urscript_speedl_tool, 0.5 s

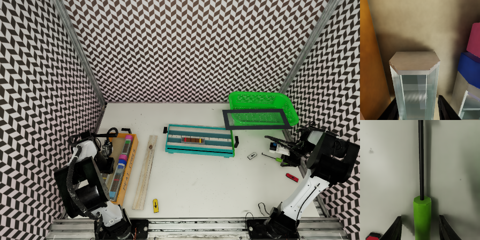R 544 867 437, -15 99 6, 41 0 91, 42. L -344 823 361, 0 100 4, 100 0 -8, 44. Camera 883, 0 77 63, 100 -1 0

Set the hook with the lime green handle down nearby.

speedl(in_tool([-0.001, -0.001, 0.001, 0.00, 0.00, 0.00]), a=5) # right
rq_move(150) # right
speedl(in_tool([0.000, 0.000, 0.000, 0.00, 0.00, 0.00]), a=5) # left
rq_move(132) # left
